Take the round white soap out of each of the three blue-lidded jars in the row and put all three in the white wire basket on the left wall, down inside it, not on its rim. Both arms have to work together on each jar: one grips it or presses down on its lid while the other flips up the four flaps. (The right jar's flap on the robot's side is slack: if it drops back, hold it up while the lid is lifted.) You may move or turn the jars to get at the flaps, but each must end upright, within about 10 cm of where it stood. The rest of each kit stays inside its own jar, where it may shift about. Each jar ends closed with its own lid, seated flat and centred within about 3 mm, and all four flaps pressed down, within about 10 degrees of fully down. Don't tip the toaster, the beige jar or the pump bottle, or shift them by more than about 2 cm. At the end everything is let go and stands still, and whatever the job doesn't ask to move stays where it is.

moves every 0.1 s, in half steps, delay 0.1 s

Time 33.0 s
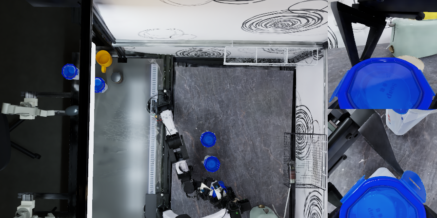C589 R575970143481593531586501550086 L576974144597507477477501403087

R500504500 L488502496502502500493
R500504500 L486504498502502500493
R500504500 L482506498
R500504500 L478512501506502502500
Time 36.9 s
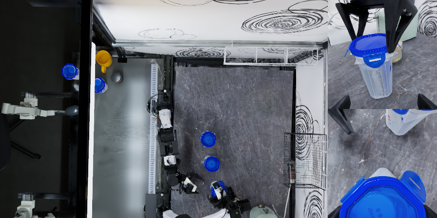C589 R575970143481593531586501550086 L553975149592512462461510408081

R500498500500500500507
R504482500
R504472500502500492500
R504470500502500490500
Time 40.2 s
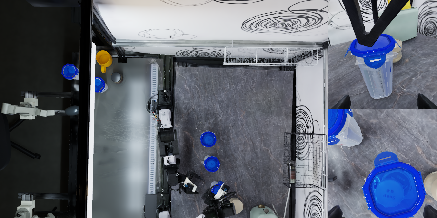C589 R570961142521593531583500444093 L553974149592512462461509408081

R524488495508562486500
R526488495508560486500
R526486495508558484500
R526486495506548484500
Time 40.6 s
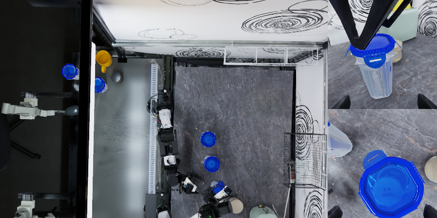C589 R570962142528592526568501426093 L553974149592512462461509408081

R526484497506540484500
R526480499504526484500
R524480499504518486500
R520480499504510486500
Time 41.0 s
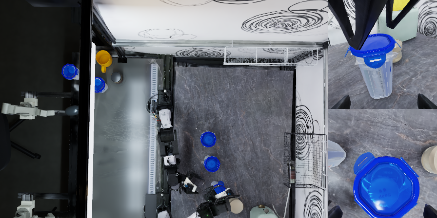C589 R571963141533592522554500416093 L553974149592512462461509408081

R520480501504506486500
R518480502504504486500
R518480502502504486500
R516484502502502488500
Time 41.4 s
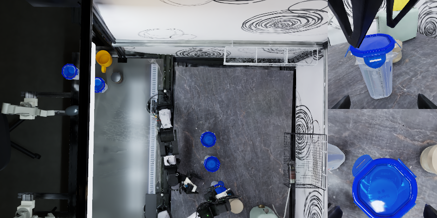C589 R572962141535591522552500415093 L553974149592512462461509408081

R510490502502502492500
R506496502
hold
hold
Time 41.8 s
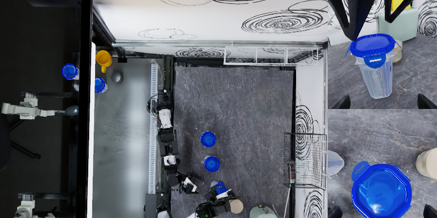C589 R573961141539589522551499414093 L553974149592512462461509408081

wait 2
R500502502
R500504502
R504506504498498502500
R508510506498498504500
R512514508496498506500
R514518510496498506500
R514516510496498506500
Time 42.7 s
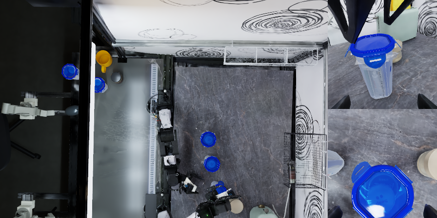C589 R574963142536591521552499414093 L553974149592512462461509408081

R514512508498500504500
R514510506498500504500
R514510506498500504500
R514510504
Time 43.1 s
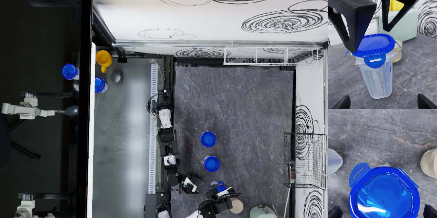C589 R574965143534592520552500415093 L553974149592512462461509408081

R514508504498500504500
R512508504
R512510504498500504500
R512510504498500504500
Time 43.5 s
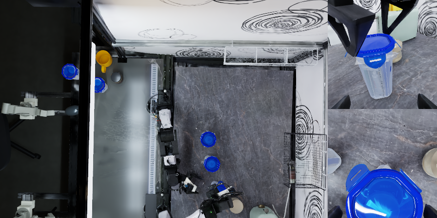C589 R574967143532593519552500415093 L553974149592512462461509408081

R510512504498500506500
R510510504
R510504504
R510500502
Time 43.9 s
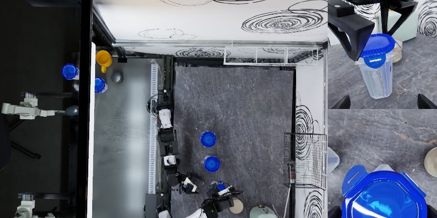C589 R574969143530594519552500415093 L553974149592512462461509408081

R510498502
R510498502
R510498502
R510498502
R508500502
R504500500
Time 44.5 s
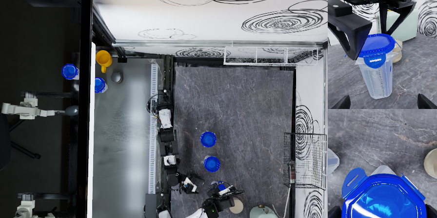C589 R576969143530594519552500415093 L553974149592512462461509408081

hold
hold
R500500498498500502495
R500502498498500502495
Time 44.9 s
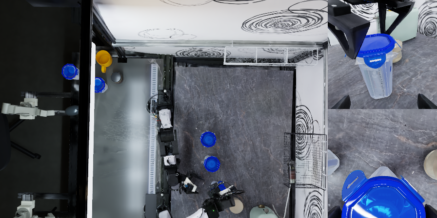C589 R576969143530594519552500415093 L553974149592512462461509408081

R498502498498500502494
R496502498500500502494
R496502498500500502494
R496502498500500500494
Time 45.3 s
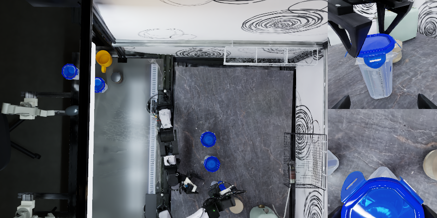C589 R576969143530594518552500414086 L553974149592512462461509408081

R496502500500500500495
R496502500500500500495
R496500498500500500507
R496500498
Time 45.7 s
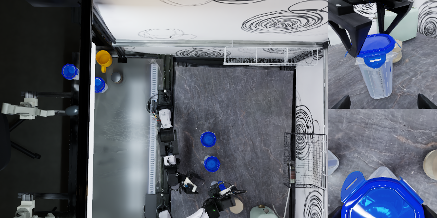C589 R576969143530594518552500414086 L553974149592512462461509408081

R496496498
R496494498
R496490498502500496500
R496484498
R496482498502500494500
R496480498502500494500
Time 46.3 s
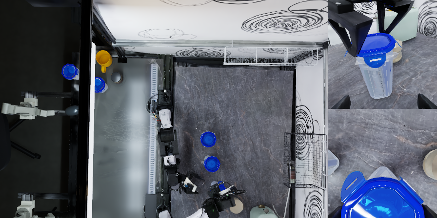C589 R576969143530594518552500414086 L553974149592512462461509408081

R500478498504500492500
R504476496504500492500
R506476498504494490500
R506474502504486490500
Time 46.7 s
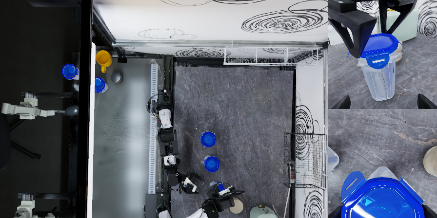C589 R575969143529594517552500415086 L553974149592512462461509408081

R508476504504478490500
R508476506506470490500
R506476508506462492500
R506474512506458492500
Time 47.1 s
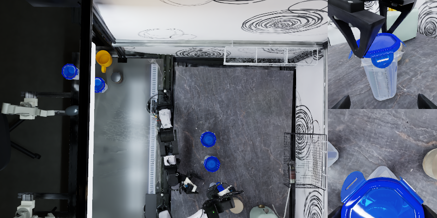C589 R574969142527594519559499419086 L553974149592512462461509408081

R506474514506454492500
R508474516508454492500
R512476518508452492500
R514478518508452492500
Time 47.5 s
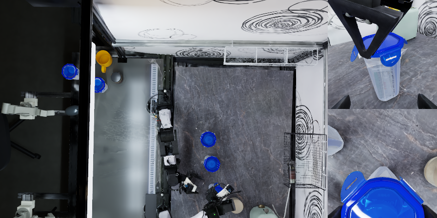C589 R573968141523594523573499432086 L553974149592512462461509408081

R513478520508452492500
R511478520508452494500
R510478518508452494500
R510478518508452494500
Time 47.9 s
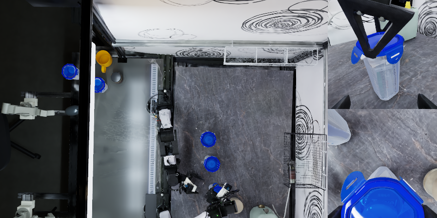C589 R574968141517595527585499448086 L553974149592512462461509408081

R508480516508452494500
R504480516508452494500
R504482518508452496500
R502482518508454496500
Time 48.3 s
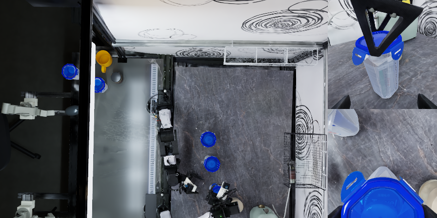C589 R574968141511595530595499469086 L553974149592512462461509408081

R502482516510454496500
R500482514510454496500
R500482514510454498500
R500482516510452498500
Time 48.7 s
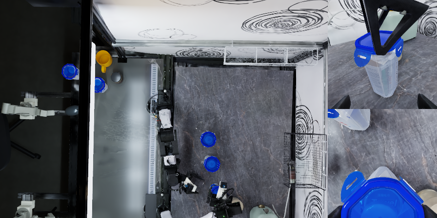C589 R575968141505595531599498489086 L553974149592512462461509408081

R498484516510452498500
R496484514510454498500
R494484514508454500500
R494484514508454500500
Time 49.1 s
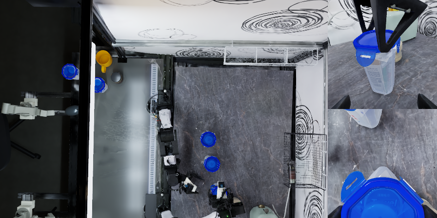C589 R575967141500595531599497510086 L553974149592512462461509408081

R494486516510454500500
R490486516510454502500
R488486516510454502500
R488486516508454502500
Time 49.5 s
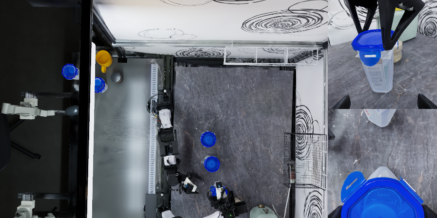C589 R576967141495595530596496528086 L553974149592512462461509408081

R486486514508458502500
R486486512508462504500
R486488510508472504500
R486488510508478506500
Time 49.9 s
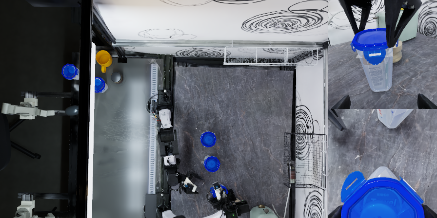C589 R576967142490595529589495546086 L553974149592512462461509408081

R488488510508484506500
R488488510508490506500
R490488512508494506500
R488490510506496506500
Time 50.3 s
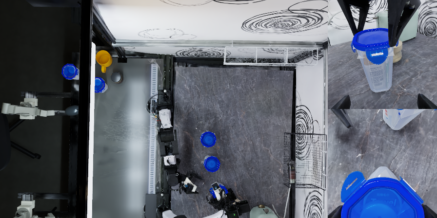C589 R576967141488595529586495551086 L553974149592512462461509408081

R490488510506496506500
R490490510506498504500
R492494510506498504500
R494498508
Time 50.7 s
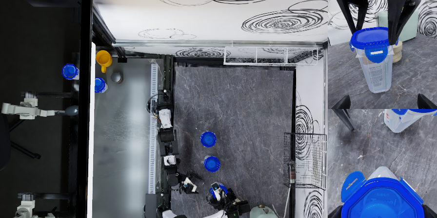C589 R576966142487594530585496552086 L553974149592512462461509408081

R496498504
hold
hold
hold
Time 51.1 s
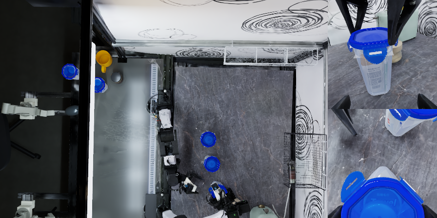C589 R575966143485594531585496552086 L553974149592512462461509408081

R502502500500500500504
R502504500
R502508502498500502500
R502512502
R502512500498500504500
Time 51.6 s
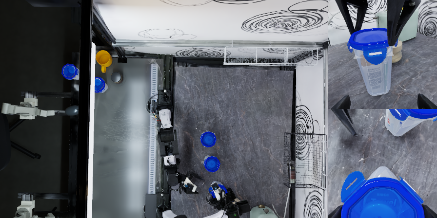C589 R575966143485594531585497552085 L553974149592512462461509408081

R502512500
R502512500 L510500500500498500492
R502510500498502502500 L518500500500496500492
R500510500 L532498495498494500500
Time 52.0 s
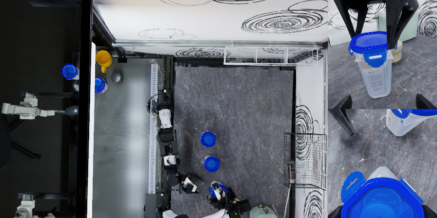C589 R575968143483594531585498552085 L553974149592512462461509408073

R500510500498502502500 L544498493496492500500
R500510500 L544500491496492500500
R500510500 L540508491498494500500
R500510500498500502500 L530520489502496500500
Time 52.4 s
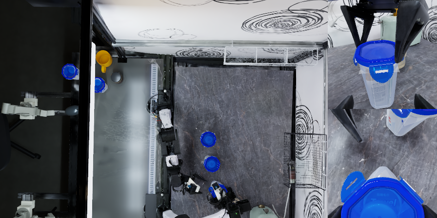C589 R575968143482594531585499552085 L558971148593510465465506407073

R500510500 L528524489502496500500
R500512500 L528522489
R500510500498502502500 L528520491502496500500
R502510498 L528518491502496500500
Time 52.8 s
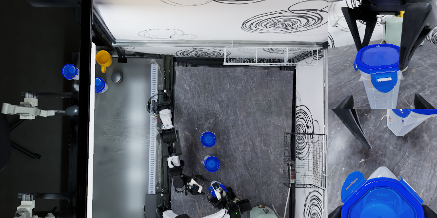C589 R575969143482593531585500552085 L561971148594509467467505406073

R502512498 L526518489502496500500
R502512498 L522520491
R502512498 L516522492
R502510498 L512524494
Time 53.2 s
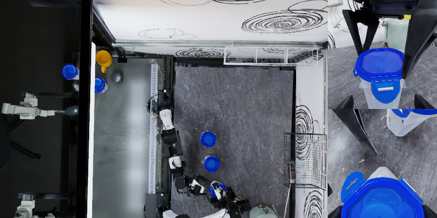C589 R575969143482593531585500552085 L563971147595509469469504405073

R500510498 L510524494
R500510498 L510522494
R500510496 L510522494
R500510496 L508520496
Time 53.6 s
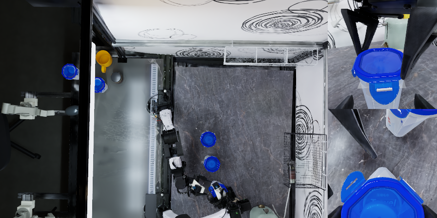C589 R575969143482593531586500552085 L564972147595509469469504405073

R500508496 L504512498
R500508496
R500508496
R500508496
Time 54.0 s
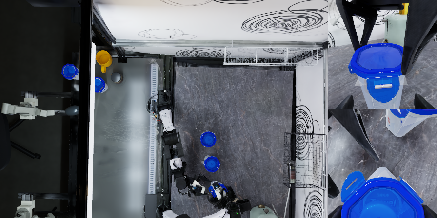C589 R575969143482593531586500552085 L565974147595510469469506405073

R500508496
R500508496
R500508496
R500508496
R500508496 L502500500
R500508496 L506500498
R500508496 L512500498498498500500
R500508496 L516500496
R500508496 L520502495500496500500
R500508496 L522504495
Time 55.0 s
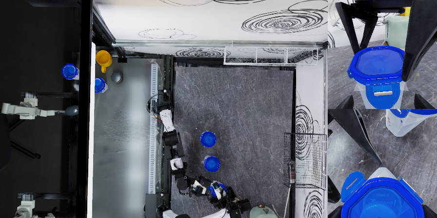C589 R575969143482593531586500551085 L566973146595509470470505405073

R500508496 L524504493500496500500
R500508496 L524506495500496500500
R500508496 L522506495500496500500
R500508496 L520506495500496500500
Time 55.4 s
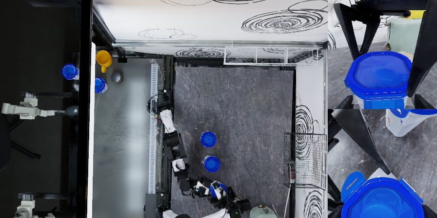C589 R575969143482593531586500551085 L570973145596508472472503404073

R500508496 L514504498
R500508496 L512504498
R500508496 L512504498500498500500
R500508496 L514504496
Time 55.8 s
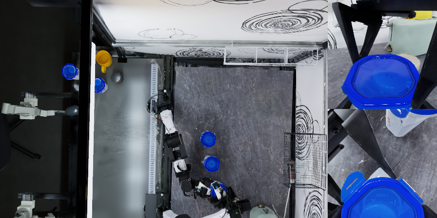C589 R575969143482593531586500551085 L573973144596507474474502404073

R500508496 L516506496500496500500
R500508496 L514504498
R500508496 L512504500
R500508496 L506506500
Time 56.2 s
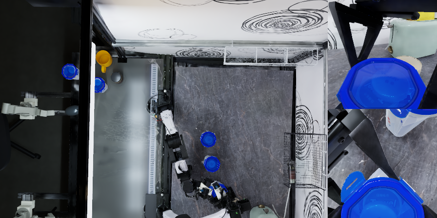C589 R575969143482593531586500551085 L575973144597507475475501403073

R500508496 L504506502
R500508496 L504506502
R500508496 L504506502
R500508496 L504506502
R500508496 L504506500
R500508496 L504506500
R500508496 L504504500
R500508496 L502504502
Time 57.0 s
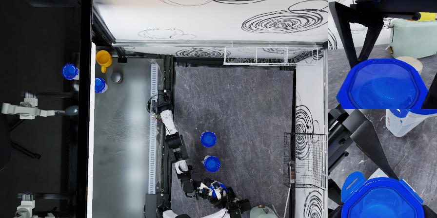C589 R575969143482593531586500551085 L575973144597507476476501403073

R500506496 L502504500
R500508496 L502504500
R500506496 L502504502
R500508496
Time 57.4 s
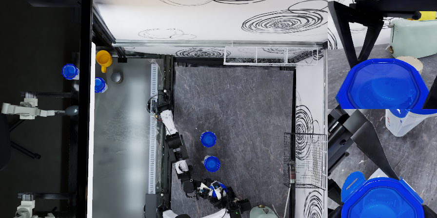C589 R575969143482593531586500551085 L575973143597507476475502403073

R500508496
R500506496 L500502502500500502507
R500506496 L500502504500498502507
R500508496 L500502508500498500513
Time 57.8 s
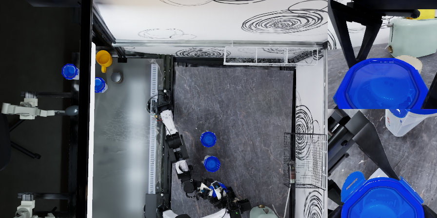C589 R575969143482593531586500551085 L575974143596508474474502403077

R500506496 L500498512498496500509
R500508496 L500496514498494500505
R500506496 L500496514498494500500
R500506496 L496496510
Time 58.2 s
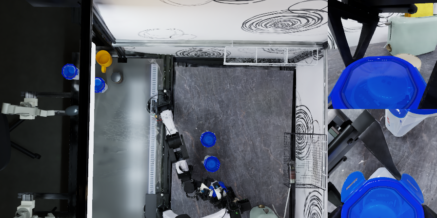C589 R575969143482593531586500551085 L576974143596509474473504404088

R500506496 L492494508496496498500
R500506496 L492492502
R500508496 L490492498494498498500
R500506496 L490492496494498498500
R500506496 L490492494492498498500
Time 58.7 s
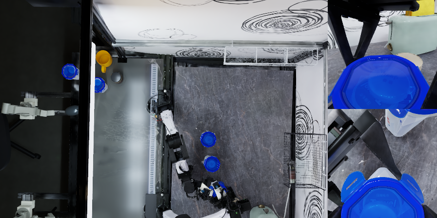C589 R575969143482593531586500551085 L576975143596509474474504404088

R500506496 L490490494492498498500
R500508496 L490486494492498498500
R500506496 L490484496492498498500
R500506496 L490484496492498498500
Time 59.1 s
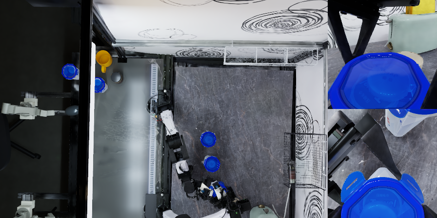C589 R575969143482593531586500551085 L576976143596509474474505404088

R500506496 L490484496492500498500
R500506496 L490484496492500498500
R500506496 L494484498492498498500
R500508496 L494484498492498498500
R500506496 L498486498494500498500
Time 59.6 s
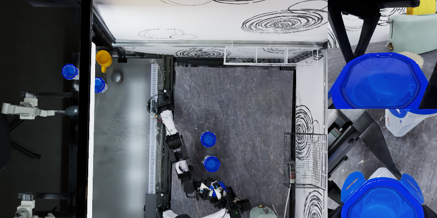C589 R575969143482593531586500551085 L575975143596509475475504403088

R500506496 L500488498
R500506496 L502490498
R500508496 L500490498
R500506496 L502492500
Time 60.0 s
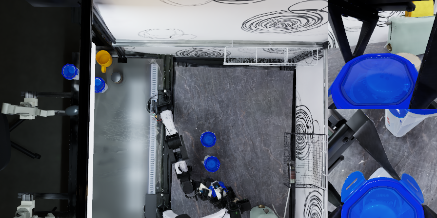C589 R575969143482593531586500551085 L574975142596508475474503403088

R500506496 L502494500
R500506496
R500506496
R500506496
